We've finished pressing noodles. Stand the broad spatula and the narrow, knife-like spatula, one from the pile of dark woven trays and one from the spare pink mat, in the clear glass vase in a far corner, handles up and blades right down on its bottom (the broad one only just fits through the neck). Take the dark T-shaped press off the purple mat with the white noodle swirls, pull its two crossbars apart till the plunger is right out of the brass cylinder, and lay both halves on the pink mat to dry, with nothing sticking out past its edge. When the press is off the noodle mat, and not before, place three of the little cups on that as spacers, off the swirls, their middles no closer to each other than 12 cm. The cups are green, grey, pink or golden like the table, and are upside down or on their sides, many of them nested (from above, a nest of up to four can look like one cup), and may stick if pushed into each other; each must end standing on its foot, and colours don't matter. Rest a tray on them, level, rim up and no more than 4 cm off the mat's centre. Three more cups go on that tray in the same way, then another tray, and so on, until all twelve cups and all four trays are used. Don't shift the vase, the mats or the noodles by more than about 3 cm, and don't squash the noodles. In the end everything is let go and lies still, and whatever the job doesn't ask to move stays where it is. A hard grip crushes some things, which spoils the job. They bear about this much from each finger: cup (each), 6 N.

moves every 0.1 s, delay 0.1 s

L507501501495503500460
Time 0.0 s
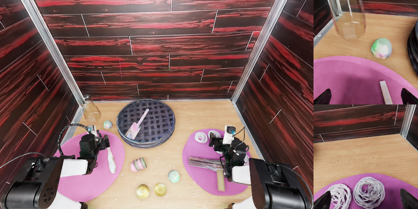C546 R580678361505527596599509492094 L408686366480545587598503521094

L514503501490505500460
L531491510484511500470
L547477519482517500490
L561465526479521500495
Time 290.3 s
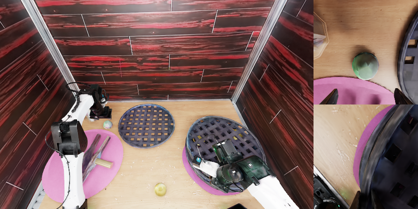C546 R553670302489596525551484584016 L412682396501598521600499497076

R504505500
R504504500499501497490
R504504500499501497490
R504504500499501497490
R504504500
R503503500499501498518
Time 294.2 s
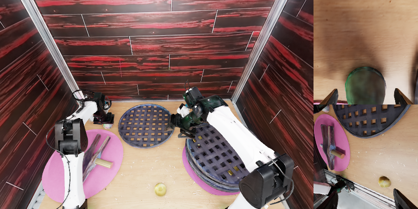C546 R507645346440580506577559475076 L413697398502597523600499497076

R432496548454534522500 L500511499498500500482
R437496545457529519500 L500507499498500500482
R451495534468520515500 L500502499499500500490
R464497521476513510500
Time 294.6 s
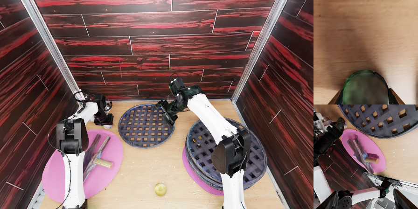C546 R488644365425566500549557434076 L413700398502598521600499497059

R480499506484507506500
R487500500490504503500
R492505496492502501500
R493506496494501500500
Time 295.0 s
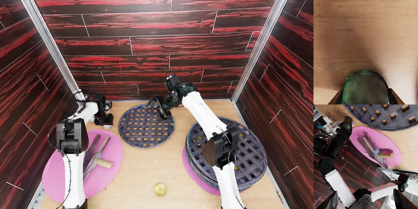C546 R485642368421561498542552425076 L413700398502598521600499497059

R494506497496500500500
R494506497497500500500
R495506498
R496507500
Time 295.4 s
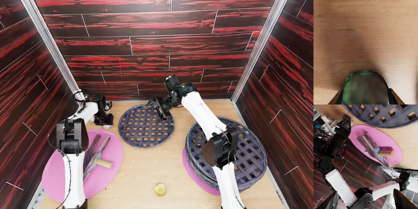C546 R484642367421561497541550424076 L413700398502598521600499497059

R498506501
R499506502
R500505502
R500502501
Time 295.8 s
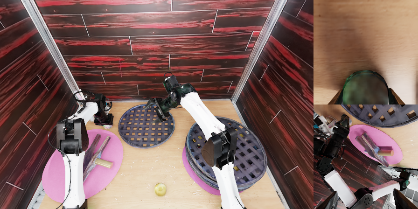C546 R483643367421561496541549423076 L413700398502598521600499497059

hold
hold
hold
L500496499
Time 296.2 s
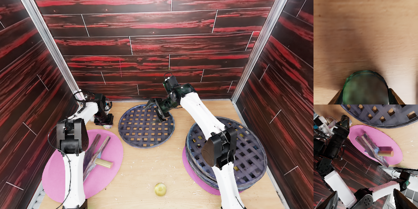C546 R483644367421561496541549423076 L413700398502598520600499497059

L500493498
L500486497499500500500
L500479497
L500468500
L500462500
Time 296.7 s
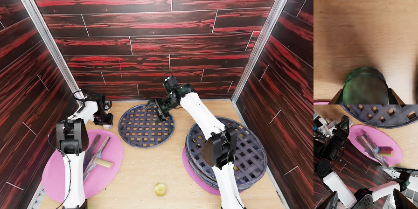C546 R483644367421561496541549423076 L413697397502598518600499497059

L499461502
L500465502502500500500
L500478499
L500492496
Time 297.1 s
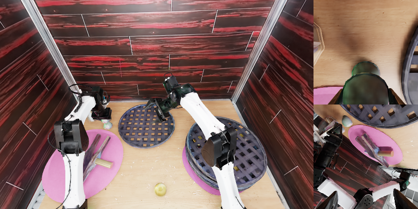C546 R483644367421561496541549423076 L412686399501598522600499497059

L500498496
L499498498
L499497500
L499497501
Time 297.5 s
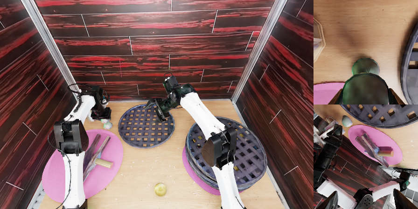C546 R483644367421561496541549423076 L412686397501598520600499497059

L499497501
L499497501
L499497501
L499497501
L500497501
L499497501
L500497501
L500498501
L500498501
L500498501
L500498501
L500498500
L500498500
L500498500
L500497500
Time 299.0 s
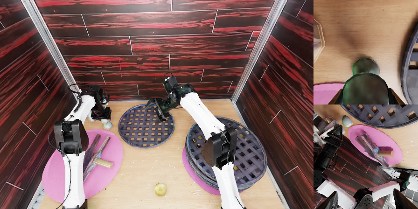C546 R483644367421561496541549423076 L412686398501598520600499497059

L499497500
L500497500
L500497500
L500497500
L508487505510496495500
L517478509519492490500
L537463502531487480500
L553449502542484472500
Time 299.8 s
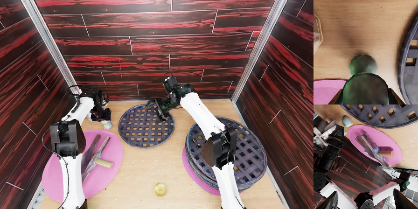C546 R483644367421561496541549423076 L415684394506596528600493503059

L567442495547486463500
L578436497551490457500
L580436495549496451500
L580435491546501448500
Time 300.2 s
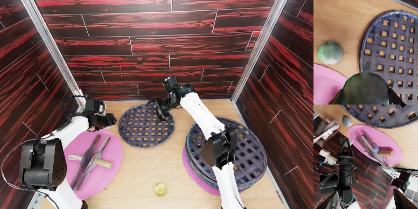C546 R483644367421561496541549423076 L431673382526576560592462508059

L578431486542509447500
L578425479540516446500
L574428477536520451500
L570434475533523455500
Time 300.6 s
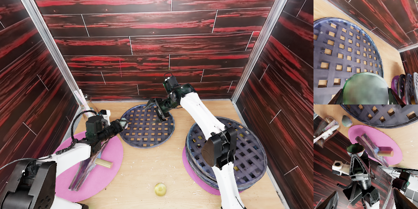C546 R483644367421561496541549423076 L455662372559528576559421484059

L564447481526521465500
L557463488519519474500
L541472495514513483500
L527477500511508489500
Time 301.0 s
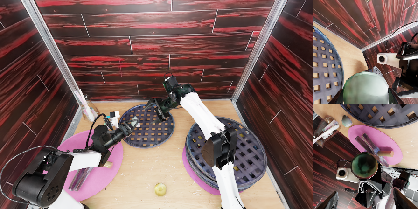C546 R483644367421561496541549423076 L472654366575498566530412463059

L515479503509504493500
L510484503507503496500
L508492502504502497500
L508496502503502498500
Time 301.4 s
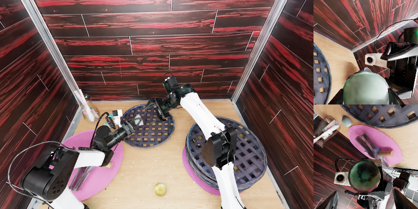C546 R483644367421561496541549423076 L474649367576491564526413458059

L508497503503502498500
L507498503503502499500
L506498502
L503499501
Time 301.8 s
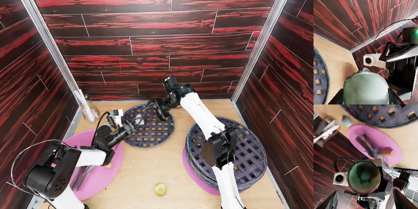C546 R483644367421561496541549423076 L475649367576489564524414456059

L502499500
hold
hold
hold
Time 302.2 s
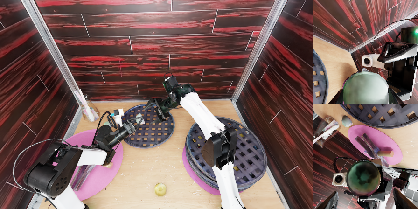C546 R483644367421561496541549423076 L476648367577488563524414455059

hold
R496502501
R492504503500501500500
R483509503
R475513502
R471518501
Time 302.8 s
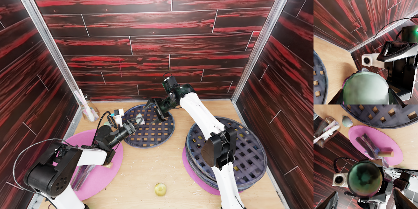C546 R481644367421561497541550424076 L476648367577488563524414455059

R472523502499500500500
R479522504
R484519507
R490518507
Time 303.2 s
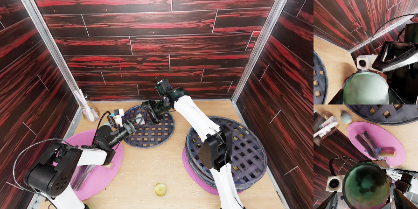C546 R475646365421561497542551425076 L476648367577488563524414455059

R492516507
R493516506
R493515505
R493515505
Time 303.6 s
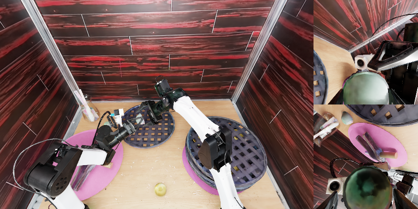C546 R474647366421561497542551425076 L476648367577488563524414455059

R494515504
R495514504498500499481
R497509502498500499481
R498503502499500499490
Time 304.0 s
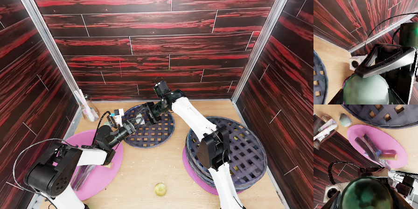C546 R473651367421562496542549424059 L476649367577489563524414455059

R499498500 L500498500
R499496500 L500496499
R500497499 L500497499
R500497499 L500497498
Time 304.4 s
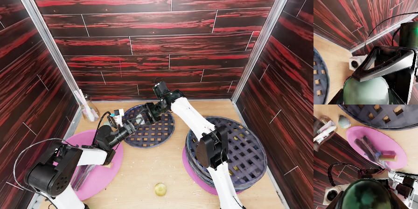C546 R473651367422562496542548423059 L476649368577489563524414456059

R500497499 L500497498
R500497499 L500497498
R500498499 L500498498
hold
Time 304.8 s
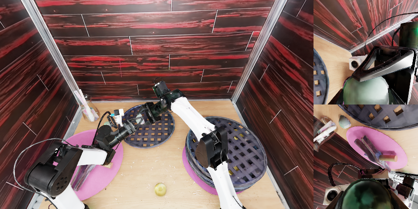C546 R473651367422562496542549423059 L476649368577489563524414456059

hold
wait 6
L501499499500500500517
L501499499500500500517
R501499499 L499500499500500500510
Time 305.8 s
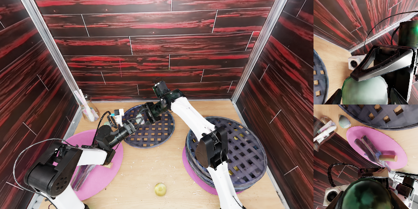C546 R473651367422562496542548423059 L476648367578488562524414454075

R502500499 L498502499
R509501504503500499500 L492504496
R516502508504500497500 L486505493498498500500
R537504511512503488500 L476511496495494504500
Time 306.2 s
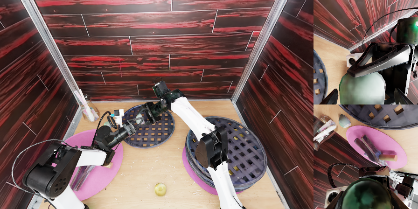C546 R473651367422562496543549424059 L476649365579489561523414454076

R556504513519506480500 L467517501493489509500
R582502508528509467500 L459526512488484516500
R597492501536510458500 L455538519482480521500
R604486495540508451500 L452546525477478525500
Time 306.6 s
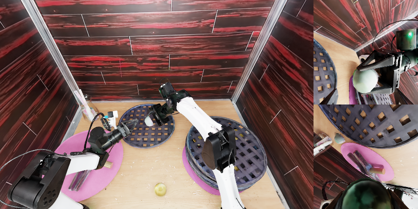C546 R491655366440579510552548429059 L466650364573499568537416459076

R608487494540507447500 L449550528474478528500
R609492497537506443500 L448547529473479530500
R609496497534505440500 L446547526472481531500
R604496496531505440500 L445548522470484532500
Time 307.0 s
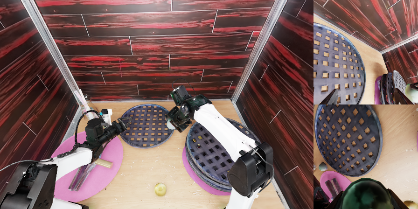C546 R520653359484591538572537442059 L454658374557528577563424482076

R600493494528505441500 L444551519468486533500
R582495496524505452500 L443556516465489533500
R566500498520506462500 L443560511463491533500
R544507502515505474500 L443558506461495532500
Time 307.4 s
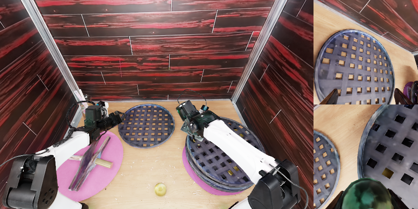C546 R544658353526581552584508446059 L440664384537558573583444503076

R528511504512504483500 L443555503460497532500
R517509507510503490500 L443551500459500531500
R512506506509503494500 L443550496458503530500
R510502505508503495500 L446546495459504526500
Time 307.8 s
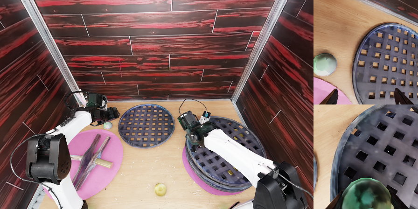C546 R549666352535576554584500446059 L427673393517583553595472514076

R510501504507503496500 L449541495461504523500
R510499503507503496500 L459533492468502517500
R510498502506503496500 L468526489475501513500
R510495502506504496500 L478521481480499509500
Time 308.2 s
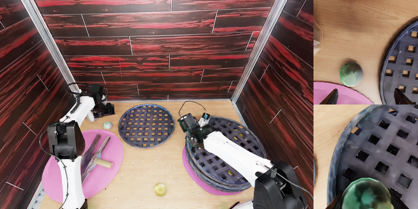C546 R549668352535575556584501446059 L417679401504594533599491512076

R510493502505504495500 L483518480484498506500
R510493501505504495500 L486518480487497505500
R510493501505504495500 L487518484489496505500
R510494501505503496500 L487518487490496504500
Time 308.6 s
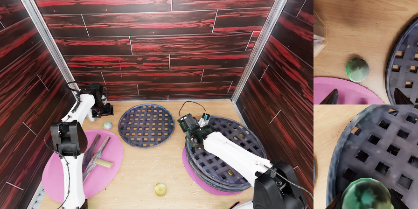C546 R549668353536574556584500446059 L416679399503596528599494511076

R509495501504503497500 L487518488491496504500
R507495500503502498500 L489516490492496503500
R505495501503502499500 L492510493495497503500
R503496500502501499524 L496503497498498502500
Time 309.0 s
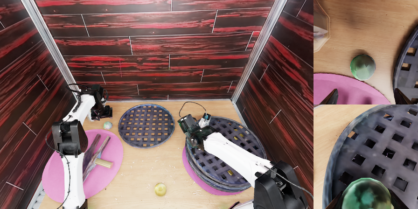C546 R551667353539572557583499444059 L413683396499598521599498513076

R502499500501501500524
R501501500500500500513 L501498501
L502498502
L502498502
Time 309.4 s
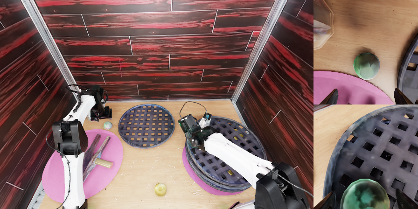C546 R551666353540571558583499444082 L412683395497598519599500515076

L502498502
L502498502
L502498502
L502498501
L501498501
L501498501
L501498501
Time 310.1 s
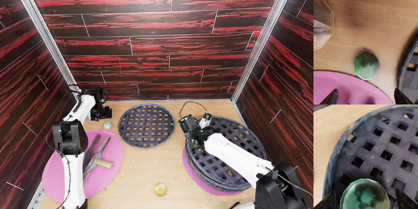C546 R551666353540571558583500444082 L412683396497598520599500515076

hold
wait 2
R499497498 L501503502501504499500
R500494497498500500500 L502506503502508499500
R499486495 L502518502502513500500
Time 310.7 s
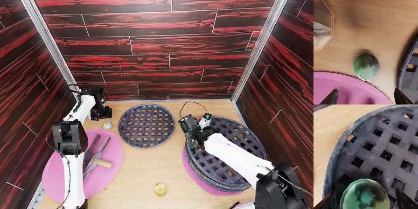C546 R552666353540571558583500444082 L412684396497598521599500513076

R498478494496500500500 L502527500501516500500
R491473492493499506494 L501529501501514500500
R484473489490497512494 L500525505503511499500
R472480485482496523500 L499521508504507499500
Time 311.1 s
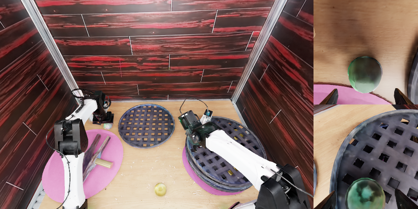C546 R550658353537574557583501444077 L413694395499598519600500501076

R463487482474495532500 L498523507502505499500
R455491482468496542500 L498519505501503499500
R451497481463497547500 L498518503
R448499479461497550500 L498519499498501498500
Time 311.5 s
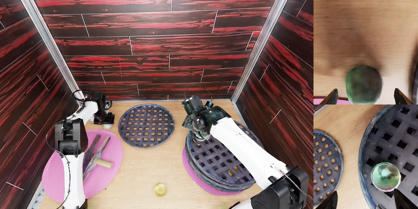C546 R539649352504590544581523446077 L413696398500597524600501498076

R444494478461497553500 L498519496497501498500
R444489479463498555500 L498518495496501498500
R445484481464498557500 L498517495496501499500
R452485484467498552500 L499516495496501499500
